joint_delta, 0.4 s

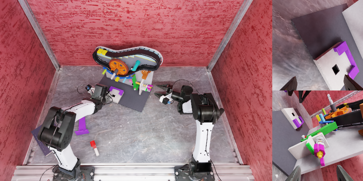R joints 2 132 59 73 -66 -62, 464 -140 108, 38 92 -1, 42 -16 89, 55. L joints -19 101 56 -5 -12 -61, 426 194 69, 66 -2 -75, 53 -69 49, 71. Camera -132 21 962, 57 -3 -82, -1 -100 3

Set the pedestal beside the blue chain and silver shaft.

R500500502500500500499 L574488579246540698501
